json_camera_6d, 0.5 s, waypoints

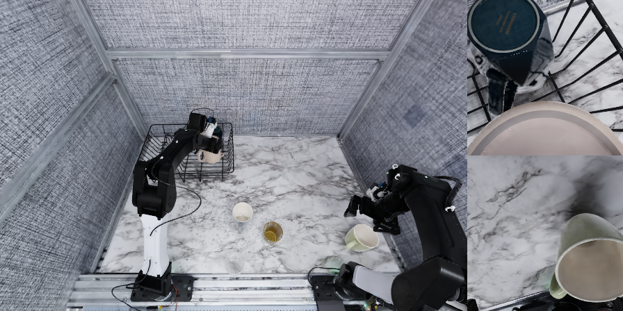R 436 223 640, -10 61 79, 88 42 -22, 95. L -105 -53 901, 27 5 96, 92 28 -28, 86. Camera 795, 0 -64 -77
{"right": {"position": [0.436, 0.223, 0.640], "rotation": [0.466, -0.673, 0.575, 0.879, 0.425, -0.215], "gripper": 0.095}, "left": {"position": [-0.105, -0.053, 0.901], "rotation": [0.285, -0.958, -0.030, 0.918, 0.282, -0.278], "gripper": 0.086}}

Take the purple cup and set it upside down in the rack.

{"right": {"position": [0.459, 0.253, 0.630], "rotation": [0.408, -0.687, 0.602, 0.913, 0.319, -0.254], "gripper": 0.095}, "left": {"position": [-0.102, -0.071, 0.892], "rotation": [0.284, -0.954, -0.093, 0.919, 0.299, -0.259], "gripper": 0.045}}
